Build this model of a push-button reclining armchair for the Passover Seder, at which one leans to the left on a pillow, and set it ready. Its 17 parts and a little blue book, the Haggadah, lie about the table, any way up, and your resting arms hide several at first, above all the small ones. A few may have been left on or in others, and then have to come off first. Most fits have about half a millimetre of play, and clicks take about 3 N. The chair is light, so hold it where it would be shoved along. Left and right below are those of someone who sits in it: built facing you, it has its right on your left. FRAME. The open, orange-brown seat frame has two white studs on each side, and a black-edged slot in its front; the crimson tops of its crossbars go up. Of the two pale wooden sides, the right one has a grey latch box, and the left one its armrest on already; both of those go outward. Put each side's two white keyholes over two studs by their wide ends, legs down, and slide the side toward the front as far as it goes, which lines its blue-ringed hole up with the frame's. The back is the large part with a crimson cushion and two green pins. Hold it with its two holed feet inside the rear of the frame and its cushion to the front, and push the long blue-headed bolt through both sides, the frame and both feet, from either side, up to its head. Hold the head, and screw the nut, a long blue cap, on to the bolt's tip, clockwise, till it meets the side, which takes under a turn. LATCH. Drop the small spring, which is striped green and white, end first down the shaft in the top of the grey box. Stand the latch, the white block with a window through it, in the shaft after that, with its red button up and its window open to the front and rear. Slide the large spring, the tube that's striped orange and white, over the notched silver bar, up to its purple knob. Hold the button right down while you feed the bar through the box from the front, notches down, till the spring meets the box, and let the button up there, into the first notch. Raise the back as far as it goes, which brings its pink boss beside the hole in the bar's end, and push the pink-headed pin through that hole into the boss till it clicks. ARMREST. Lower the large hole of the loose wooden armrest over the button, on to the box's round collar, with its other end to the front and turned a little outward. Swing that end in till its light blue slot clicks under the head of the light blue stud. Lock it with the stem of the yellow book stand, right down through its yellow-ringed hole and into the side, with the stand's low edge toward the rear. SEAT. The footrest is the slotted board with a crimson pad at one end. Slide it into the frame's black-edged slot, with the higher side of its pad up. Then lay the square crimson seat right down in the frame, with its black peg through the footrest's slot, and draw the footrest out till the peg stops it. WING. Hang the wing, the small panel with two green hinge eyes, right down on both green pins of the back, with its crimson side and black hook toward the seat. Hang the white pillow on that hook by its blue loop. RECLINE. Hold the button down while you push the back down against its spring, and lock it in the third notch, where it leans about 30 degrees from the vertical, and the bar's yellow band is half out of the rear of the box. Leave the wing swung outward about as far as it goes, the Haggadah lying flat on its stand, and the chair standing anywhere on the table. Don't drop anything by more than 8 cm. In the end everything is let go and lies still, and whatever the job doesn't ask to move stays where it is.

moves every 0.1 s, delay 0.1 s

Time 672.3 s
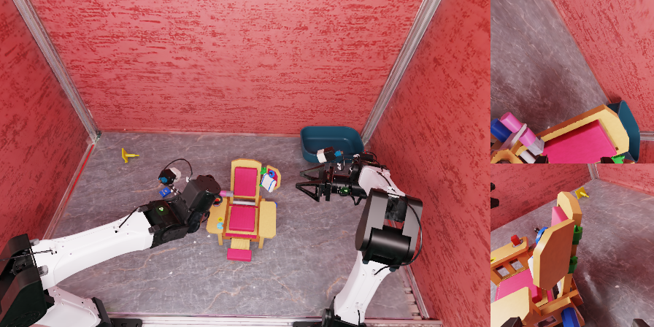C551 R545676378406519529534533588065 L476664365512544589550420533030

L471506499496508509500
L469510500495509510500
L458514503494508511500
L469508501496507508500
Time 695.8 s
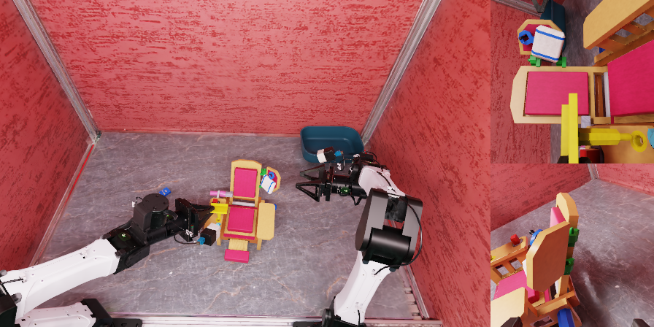C551 R545676378406519529534533588065 L481672348574538555494585448004

hold
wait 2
L498502500500501500497
L497503499500502500497
L496504499500503500497
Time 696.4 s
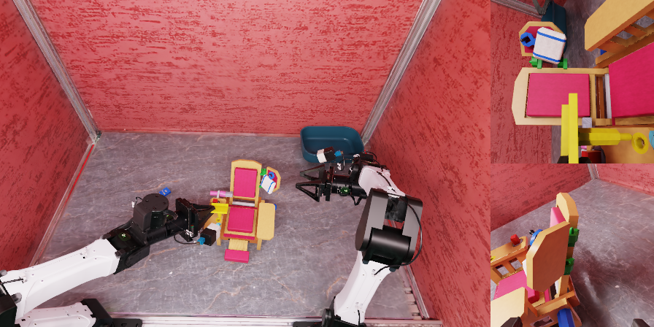C551 R545676378406519529534533588065 L482672348575538554494586449004

L494506498500503500497
L493507499
L494508499
L495510498
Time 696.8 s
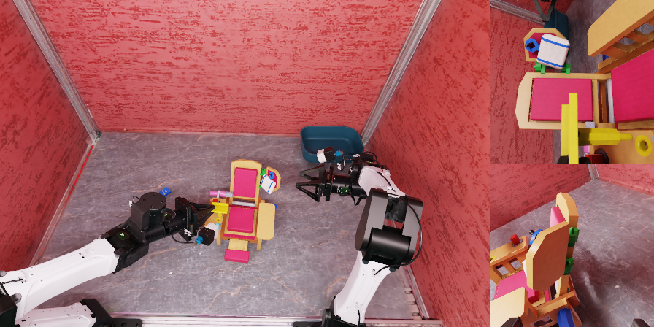C551 R545676378406519529534533588065 L482671348577536552495586449004

L495511499499500503497
L494512499499500503497
L494512499499500503497
L495510499
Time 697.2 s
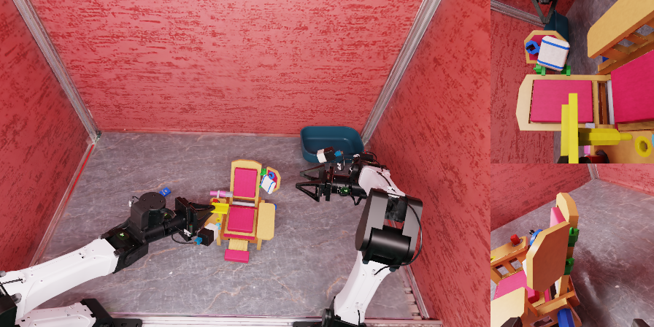C551 R545676378406519529534533588065 L482671348578535551494586449004

L497506499
L499503500
L499502500
L499502500
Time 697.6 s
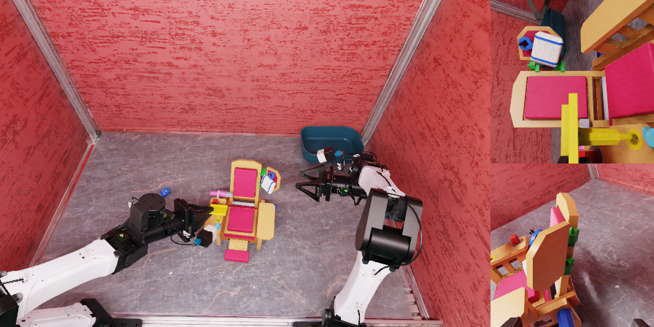C551 R545676378406519529534533588065 L481673348577537551493586449004

L499502500
L499502500
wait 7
L500501500
L499502501500499500497
L499501501
hold
